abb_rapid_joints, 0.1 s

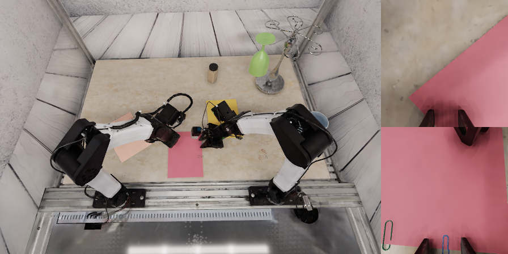R joints 35 101 46 -13 -34 -53, 228 -30 14, -5 63 -77, 100 9 0, 33. L joints -39 93 47 -27 -1 0, 251 106 15, 24 -16 -96, -63 -78 -3, 22. Camera -122 9 825, 47 1 -88, -1 -100 -2
T_ROB_R: MoveAbsJ [35.5,101.0,46.0,-13.2,-33.8,-53.2], vmax, fine, tool0;
T_ROB_R: g_MoveTo 33.2;
T_ROB_L: MoveAbsJ [-39.5,93.0,47.2,-27.1,-1.1,0.0], vmax, fine, tool0;
T_ROB_L: g_MoveTo 22.0;

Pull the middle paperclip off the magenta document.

T_ROB_R: MoveAbsJ [35.3,101.7,44.6,-13.3,-32.3,-53.4], vmax, fine, tool0;
T_ROB_R: g_MoveTo 30.6;
T_ROB_L: MoveAbsJ [-39.2,96.3,45.2,-25.6,0.3,0.6], vmax, fine, tool0;
T_ROB_L: g_MoveTo 21.6;
